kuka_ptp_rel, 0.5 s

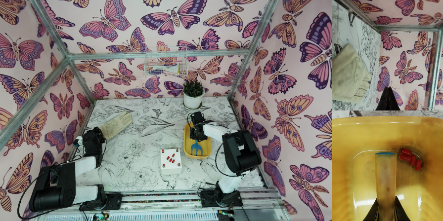R joints 16 98 56 -30 9 22, 348 -233 46, 34 -5 -94, -14 -99 0, 21. L joints 6 76 18 46 -15 -93, 360 383 152, 91 35 -23, 21 8 97, 0. Camera -134 -38 874, 65 0 -76, -2 -100 -2

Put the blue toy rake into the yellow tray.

R: PTP_REL {A1 0.00, A2 1.54, A3 -0.76, A4 2.40, A5 0.11, A6 -0.37}
R: GRIP(10.4)
